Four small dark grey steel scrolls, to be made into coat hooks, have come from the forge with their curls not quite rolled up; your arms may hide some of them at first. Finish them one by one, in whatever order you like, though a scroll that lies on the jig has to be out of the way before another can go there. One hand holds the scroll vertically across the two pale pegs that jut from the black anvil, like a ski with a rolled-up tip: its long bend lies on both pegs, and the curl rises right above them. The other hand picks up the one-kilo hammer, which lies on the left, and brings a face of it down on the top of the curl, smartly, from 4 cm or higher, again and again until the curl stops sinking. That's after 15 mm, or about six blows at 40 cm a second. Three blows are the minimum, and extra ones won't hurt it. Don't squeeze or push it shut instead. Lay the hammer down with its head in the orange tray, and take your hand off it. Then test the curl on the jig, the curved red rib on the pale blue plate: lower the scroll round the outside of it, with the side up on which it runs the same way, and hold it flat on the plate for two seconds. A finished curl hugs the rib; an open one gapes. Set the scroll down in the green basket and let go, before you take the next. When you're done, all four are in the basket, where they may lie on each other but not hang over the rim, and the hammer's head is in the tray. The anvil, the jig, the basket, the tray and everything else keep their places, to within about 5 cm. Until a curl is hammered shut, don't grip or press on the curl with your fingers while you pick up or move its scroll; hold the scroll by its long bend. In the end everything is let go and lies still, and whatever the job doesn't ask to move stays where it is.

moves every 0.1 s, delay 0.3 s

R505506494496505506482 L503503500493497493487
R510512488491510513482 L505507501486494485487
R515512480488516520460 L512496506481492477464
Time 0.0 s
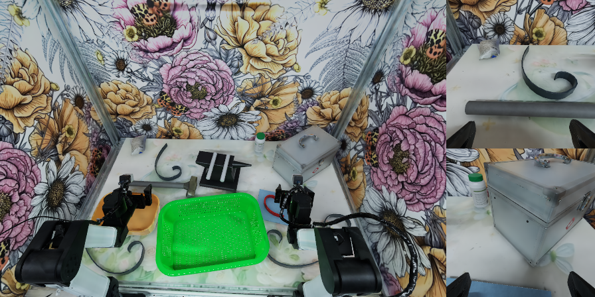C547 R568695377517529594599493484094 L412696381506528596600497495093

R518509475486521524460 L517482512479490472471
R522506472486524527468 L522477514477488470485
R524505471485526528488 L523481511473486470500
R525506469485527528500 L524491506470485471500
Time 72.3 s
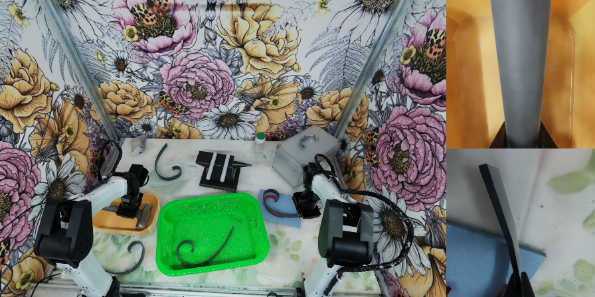C547 R574711352498600500515500401004 L404712358469595506512498599026

L499503499
L499503499
L499503499
L499503499
L499503498
L499503498
L499503498
L499503498498500501526
L499503498499500501526
L499503498499500500523
L505503496498500496500
L508502496498500494500
L508502497498500494500
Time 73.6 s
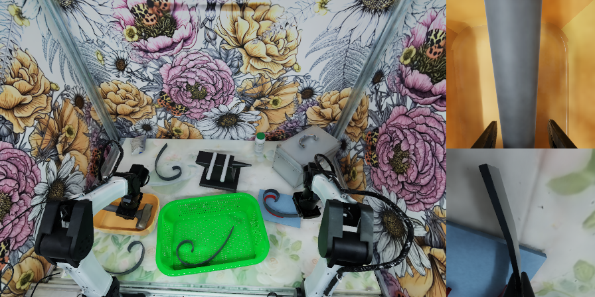C547 R574711352499600500515500401004 L402712359463593508513497599051

L508502497498500494500
R500501500 L508495493497499495500
R500502501 L508488490496498497500
R501504502 L511471491496498497500
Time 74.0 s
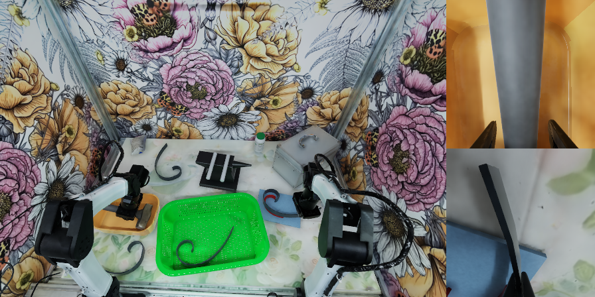C547 R574711352499600500515500401004 L403713358466594507513497599051

R501506502501499500497 L515456494497499497500
R501508502 L520444501498504496500
R500510502 L521439504498509495500
R501510505501496499497 L519446517499519495479
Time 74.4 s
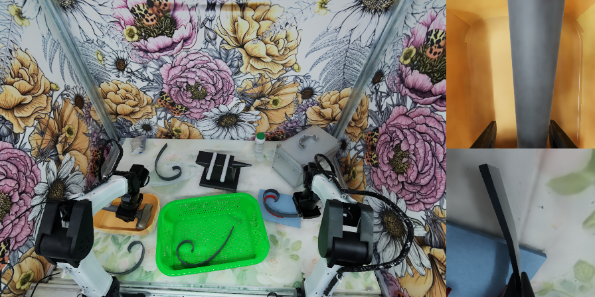C547 R574711352499600500515500401004 L405708356468595501513503599051

R503511508502494499497 L516456528499527495479
R504513508501493499497 L513473542500535496488
R505515506500493499497 L512487553500540497500
R504516504499494499497 L510496558502542499500
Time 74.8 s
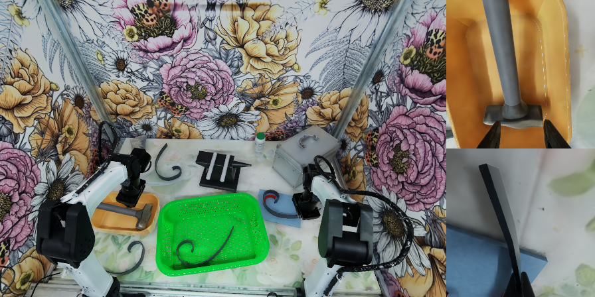C547 R574712353499600501517501401004 L411691364474596508526499597031

R504515502498496500497 L508497563504542500500
R503512500498498500497 L507496565507541501500
R502510499 L507496567509542502500
R501509499 L506499566511541503500
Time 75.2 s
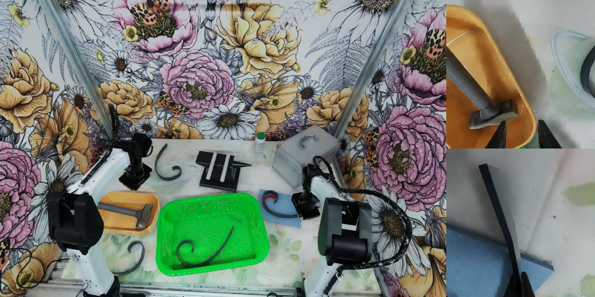C547 R575715354500600502522502402004 L415689379481597515560499580031

R501508500 L506501566512541504500
R501507501 L505504567513540506500
R501507501 L505505569514539507500
R501507501 L504509563514533506500
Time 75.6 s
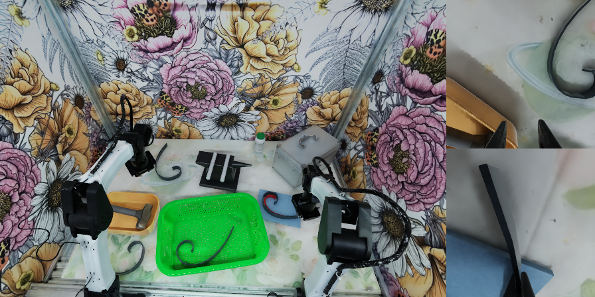C547 R575715354500600501522501402004 L416691396488596525586498551031

R501506500 L503512556514527505500
R501504500 L501514538510516503500
R501502500 L499515525507508501500
R501502500 L500506518506504500500
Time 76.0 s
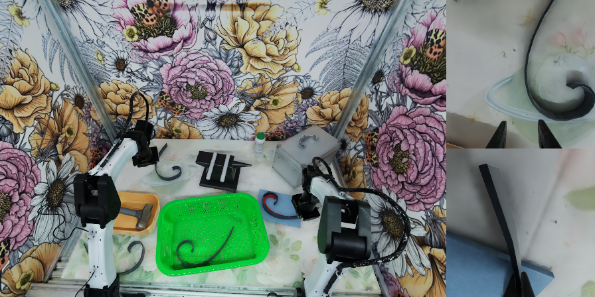C547 R575717354500600501523501403004 L417698412493594534598500519031

R501502499 L500501514506502500500
R501502499 L500499512505501499500
R501502499 L500500511505500499500
R501502499 L500500510504500499500
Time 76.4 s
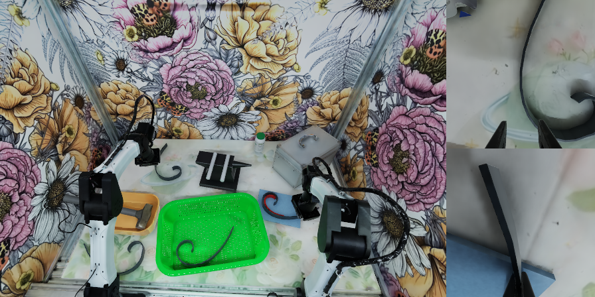C547 R575717354499600501523501403004 L417702415494593537599501512031

R501502499 L500500510504500499500
R501502499 L500499508504500499500
R501502499 L499500506
R501502499 L500500503
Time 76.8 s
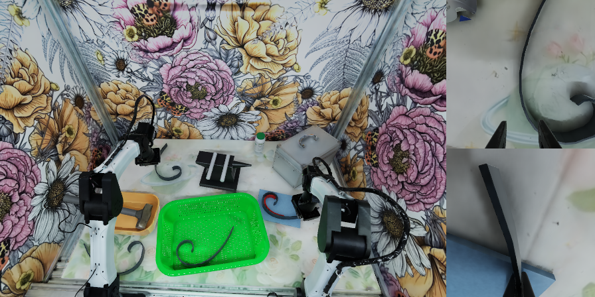C547 R575717354499600501523501403004 L417702416495592538599501512031

R501502499
R501502499
hold
hold
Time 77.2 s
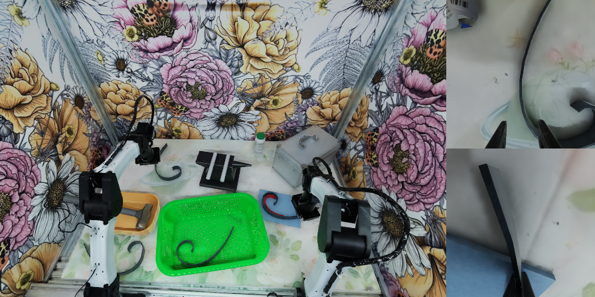C547 R575717354499600501523501403004 L417702418495591541599500512031

R501502499
R501502499
R501502499
R501502499
R501502499
R501501499
R501502499
R501502499
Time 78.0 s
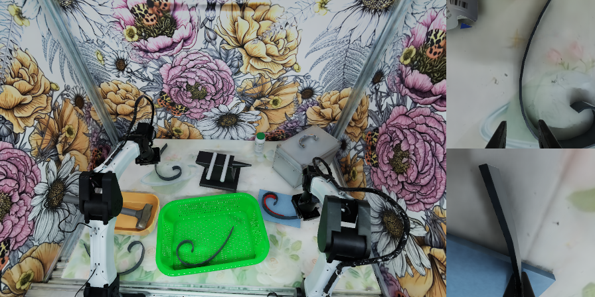C547 R575717354499600501523501403004 L417703418495591541599500512031

R501502499
R501502499
R501502499
R501502499
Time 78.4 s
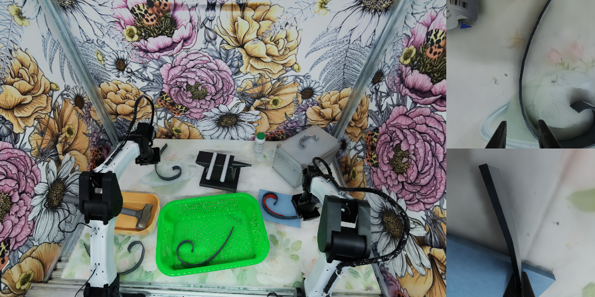C547 R575717354499600501523501403004 L417703418495591541599500512031

R501502499
R501502498
R501501499
R501501498
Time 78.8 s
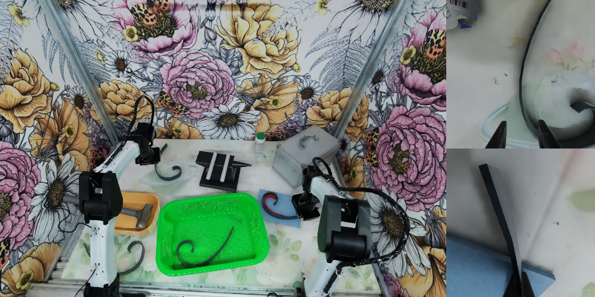C547 R575717354499600501523501403004 L417703418495591541599500512031

R499496499
R498490500500500501497
R498477499499500501497
R498464497
R497442496499499501497
R496425495500498502497
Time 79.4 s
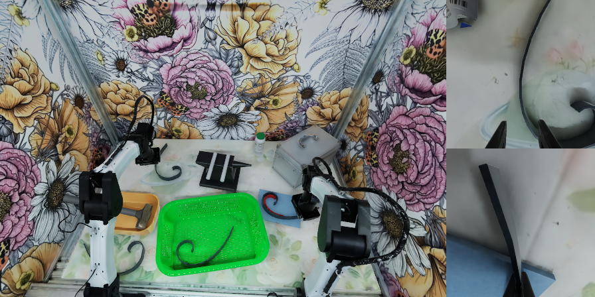C547 R575717354499600499523500403004 L417703418495591540599500512031

R491415497502492502497
R485413495504485502497
R472430491504472502497
R461447488504461502497
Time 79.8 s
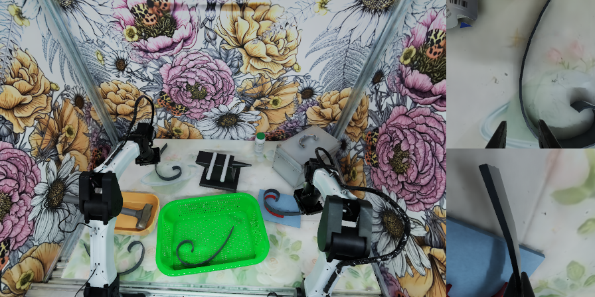C547 R576703355500600496525496403004 L417703418495591540599500512031

R448465486503451503497
R444473489504445503497
R443476491505444503497
R443477490506443504497
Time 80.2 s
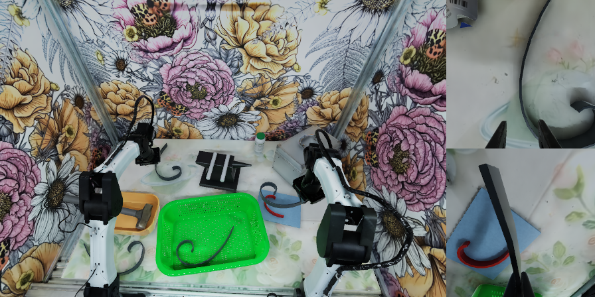C547 R569690355502600497554496416004 L417703418495591540599500512031

R444478488505443504497
R445479486505443504497
R446480486504443504497
R446480486504443504497
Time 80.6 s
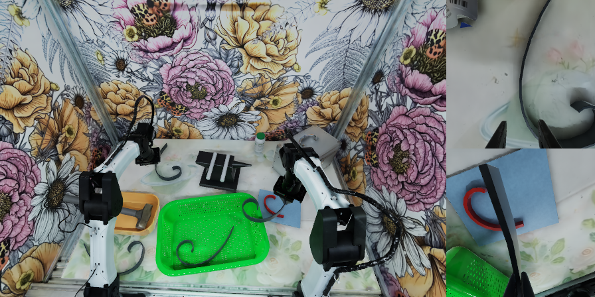C547 R552689354503600498591497459004 L417703418495591540599500512031

R446481488503443504497
R446481490503443504497
R446483490502443504497
R447486488501443503497
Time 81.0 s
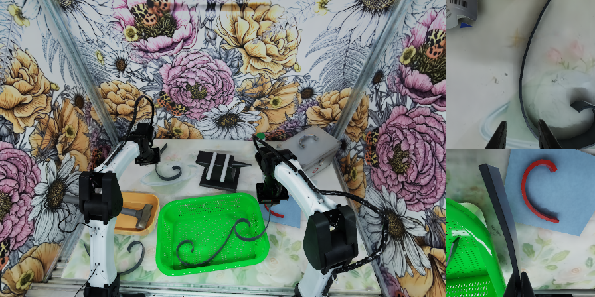C547 R536688351503600500599497515004 L417703418495591540599500512031

R448486487500443503497
R448485486500442503497
R449485486500442503497
R450485484499442502497
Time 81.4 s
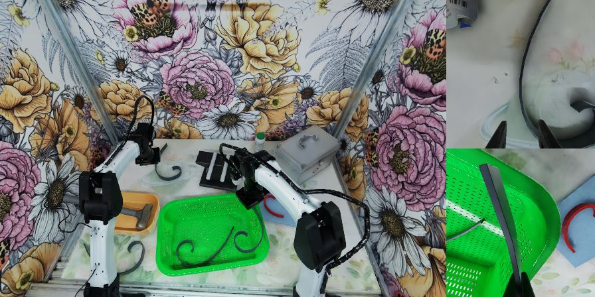C547 R519688351502600502575497566004 L417703418495591540599500512031

R450485483499442502497
R451485483498442502497
R451487485500446502497
R450490488501450503497
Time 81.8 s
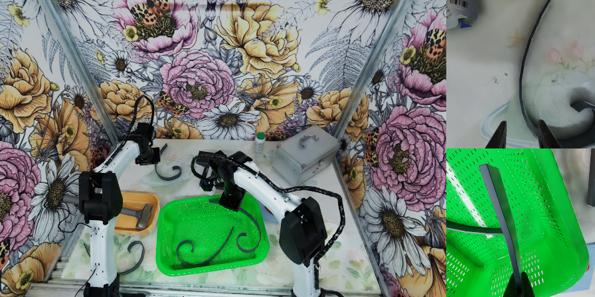C547 R502688350501600503527497596004 L417702418495591541599500512031

R456502491502462504497
R463513494502472505497
R477529495501485505497
R485541496500493505497
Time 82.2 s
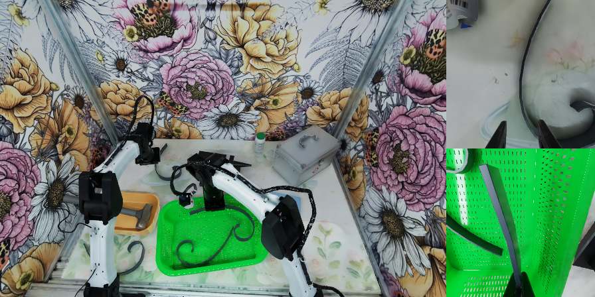C547 R486690350499600505477495597004 L417702418495591541599500512031

R493547493498497503497
R493543493498498503497
R492531493499499504497
R494523492498499503497
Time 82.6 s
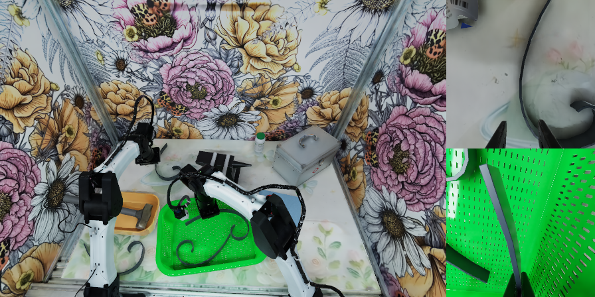C547 R484706349500600504466497594004 L417702418495591541599500512031

R496511490498499502497
R498504489497499501497
R498501488497499501497
R498501488497499501497
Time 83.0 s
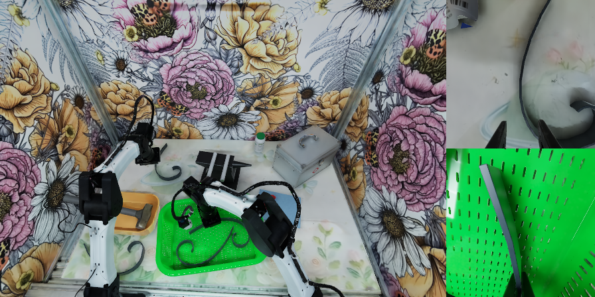C547 R485718349502600502466498594004 L417702418495591541599500512031

R498501488497499501497
R498501488497499501497
R498501488497499501497
R498501488497499501497
R498501488497499501497
R498501488497499501497
R498501488497499501497
R498501488497499501497
R498501488497499501497
R498501489497499501497
R498501488497499501497
R498501489497499501521
R498501489497499501521
R498500489497499501516
R495496492498499502500
R495495493498500502500
